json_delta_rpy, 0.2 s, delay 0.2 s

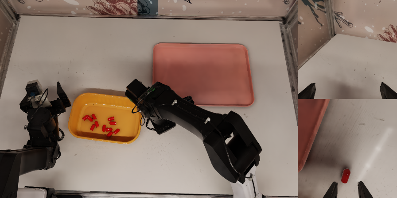R 279 -56 40, 8 -20 -98, -89 -45 2, 27. L 359 342 120, 93 31 -22, 32 -95 1, 88. Camera 5 -7 930, 37 1 -93, 2 -100 0

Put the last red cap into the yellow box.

{"right": {"position": {"x": -0.5, "y": 0.1, "z": -0.8}, "grip": 0.32}}
